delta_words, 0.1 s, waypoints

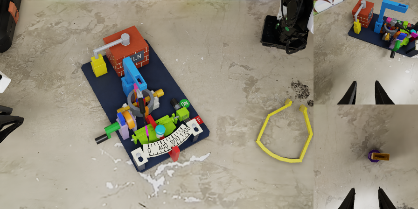R 321 642 520, 10 91 40, 97 -1 -22, 38. L -256 525 243, 47 68 57, 78 -1 -63, 28. Camera 709, 2 89 46, 100 -2 0

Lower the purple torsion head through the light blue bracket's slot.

R right 14 up 25 away 27 tipaway 9 open 1 L up 1 tipnear 1 open 1
